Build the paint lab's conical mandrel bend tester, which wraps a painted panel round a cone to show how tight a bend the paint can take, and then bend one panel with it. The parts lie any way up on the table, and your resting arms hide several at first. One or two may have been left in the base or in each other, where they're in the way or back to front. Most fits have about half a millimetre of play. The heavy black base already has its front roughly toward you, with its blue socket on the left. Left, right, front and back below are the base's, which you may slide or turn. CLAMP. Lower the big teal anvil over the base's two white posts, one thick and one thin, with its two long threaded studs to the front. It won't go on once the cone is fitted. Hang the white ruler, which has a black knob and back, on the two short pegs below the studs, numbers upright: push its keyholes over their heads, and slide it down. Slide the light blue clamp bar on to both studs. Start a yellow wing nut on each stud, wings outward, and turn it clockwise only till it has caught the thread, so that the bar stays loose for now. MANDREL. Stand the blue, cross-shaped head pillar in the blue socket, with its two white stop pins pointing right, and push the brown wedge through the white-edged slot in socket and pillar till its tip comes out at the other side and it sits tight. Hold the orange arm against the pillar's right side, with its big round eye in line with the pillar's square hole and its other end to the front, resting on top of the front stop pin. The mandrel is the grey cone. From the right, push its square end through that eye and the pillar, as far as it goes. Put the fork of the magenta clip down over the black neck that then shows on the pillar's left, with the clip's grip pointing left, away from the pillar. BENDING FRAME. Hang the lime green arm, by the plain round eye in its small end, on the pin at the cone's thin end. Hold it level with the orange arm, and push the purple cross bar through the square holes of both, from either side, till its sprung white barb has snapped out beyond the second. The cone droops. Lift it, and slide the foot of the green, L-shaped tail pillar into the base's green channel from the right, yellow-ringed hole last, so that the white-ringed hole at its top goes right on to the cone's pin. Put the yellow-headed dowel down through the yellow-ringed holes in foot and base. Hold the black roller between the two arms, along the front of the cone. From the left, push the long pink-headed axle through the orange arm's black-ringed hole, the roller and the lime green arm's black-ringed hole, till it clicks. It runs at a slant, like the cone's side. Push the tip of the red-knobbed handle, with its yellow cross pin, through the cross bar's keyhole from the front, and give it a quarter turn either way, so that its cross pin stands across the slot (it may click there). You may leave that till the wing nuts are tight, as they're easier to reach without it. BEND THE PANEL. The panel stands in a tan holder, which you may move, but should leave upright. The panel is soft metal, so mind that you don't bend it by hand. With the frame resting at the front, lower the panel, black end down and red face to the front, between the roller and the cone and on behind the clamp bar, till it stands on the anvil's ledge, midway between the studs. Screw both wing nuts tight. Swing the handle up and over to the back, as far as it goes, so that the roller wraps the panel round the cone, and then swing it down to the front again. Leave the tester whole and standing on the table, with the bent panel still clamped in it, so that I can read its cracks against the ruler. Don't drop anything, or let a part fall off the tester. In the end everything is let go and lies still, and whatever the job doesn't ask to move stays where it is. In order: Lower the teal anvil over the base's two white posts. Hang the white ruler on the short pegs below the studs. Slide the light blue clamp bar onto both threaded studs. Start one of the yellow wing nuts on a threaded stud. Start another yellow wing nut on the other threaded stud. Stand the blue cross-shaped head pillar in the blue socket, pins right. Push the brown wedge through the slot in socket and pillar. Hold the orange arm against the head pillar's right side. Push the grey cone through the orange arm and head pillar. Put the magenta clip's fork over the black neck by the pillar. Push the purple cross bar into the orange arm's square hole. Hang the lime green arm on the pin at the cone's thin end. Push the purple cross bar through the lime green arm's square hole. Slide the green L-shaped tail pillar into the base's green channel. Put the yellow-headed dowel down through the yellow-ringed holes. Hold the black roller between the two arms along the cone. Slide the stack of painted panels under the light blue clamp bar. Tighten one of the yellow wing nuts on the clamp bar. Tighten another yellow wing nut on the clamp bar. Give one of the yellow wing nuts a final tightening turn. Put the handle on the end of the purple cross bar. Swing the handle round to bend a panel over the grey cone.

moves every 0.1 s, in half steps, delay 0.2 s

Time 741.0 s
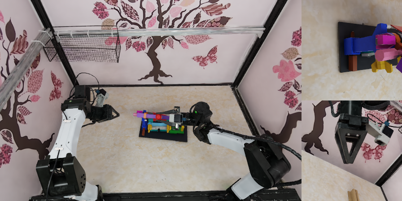C551 R507658357401496511511443582026 L455669369554574539583445488033

R503520464570508501490
R504520470568508499490
R503518472567508501490
R505520473567508501490
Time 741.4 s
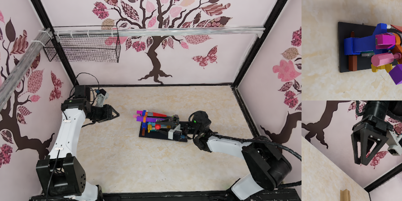C551 R506665349400497509508423564026 L455669369554574539583445488033

R504520474566506503490
R505520477557504502490
R505518480549504504490
R505510484537502504490
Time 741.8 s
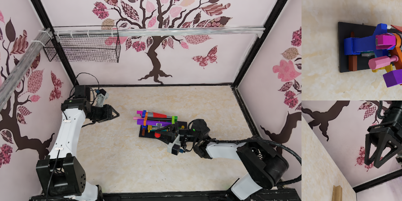C551 R506673344400498509506410543026 L455669369554574539583445488033

R507506488531502503490
R507502493524502503490
R509502494521502504490
R508500495518502502490
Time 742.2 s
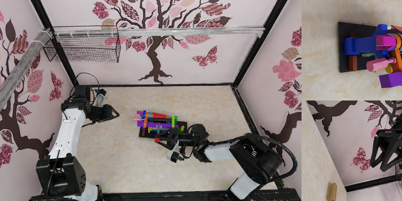C551 R506679342400498509505404528026 L455669369554574539583445488033

R507502497518502502490
R505504499518502502490
R505506499518502502490
R505506499516502500490
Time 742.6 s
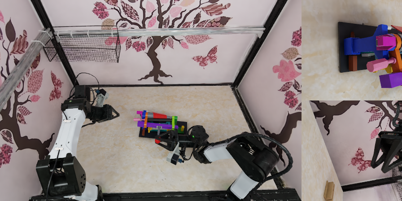C551 R506681341400497508505403522026 L455669369554574539583445488033

R505502499512502500490
R504500500509502501490
R504498500507502500490
R504496500507502500490
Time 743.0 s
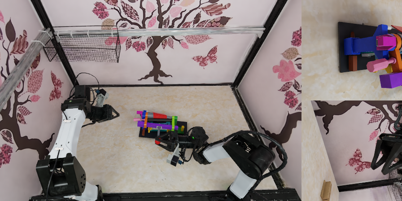C551 R507682341400496508505402517026 L455669369554574539583445488033

R504496500505502499490
R504496500
R504496500
R504496500
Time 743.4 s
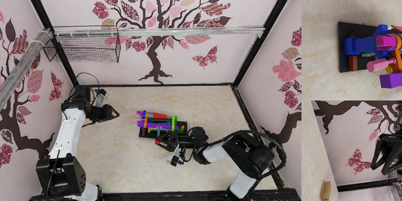C551 R507683341400496508505402517026 L455669369554574539583445488033

R504494500
R504494500
R504494500
R504494500
R504494500
R503498499
R500502500500500500490
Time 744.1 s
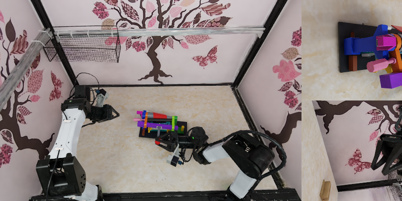C551 R507683341400496508505401516026 L455669369554574539583445488033

R500502500500500500525
R500500500500500500525
R500498500502500501521
R497476505512500507500
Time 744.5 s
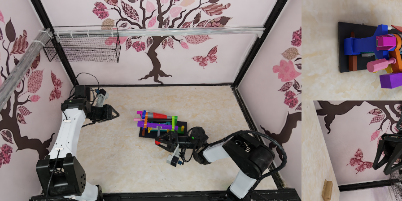C551 R507683341400497508504401517028 L455669369554574539583445488033

R497476505515500507500
R497476505515500507500
R509466501518498509500
R521456496522494511500
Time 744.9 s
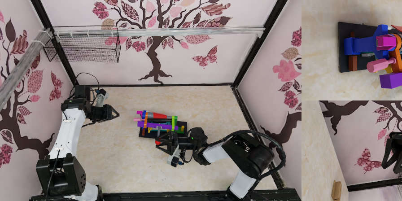C551 R507686340400500507502403523050 L455669369554574539583445488033

R536458491520492510500
R549462488520492510500
R557464490520496510500
R554464493520498510500
R545460495524498510500
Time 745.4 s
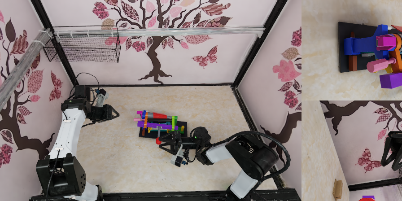C551 R512686340400501507501403524050 L455669369554574539583445488033

R525434497535496516500
R519428500538496518500
R517432499538496518500
R520436503536498517500
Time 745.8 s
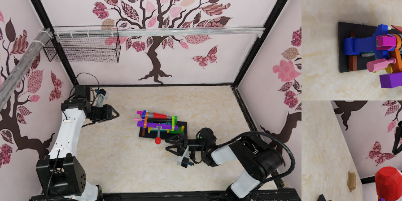C551 R519691340400505508498405531050 L455669369554574539583445488033

R518434502539498517500
R517432503539498517500
R515432502539498517500
R513432501539498517500
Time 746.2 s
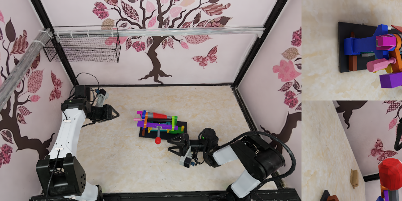C551 R522692340401506509497406534050 L455669369554574539583445488033

R509432501539496517500
R503430502542496516500
R501428503542496516500
R501428503542496516500
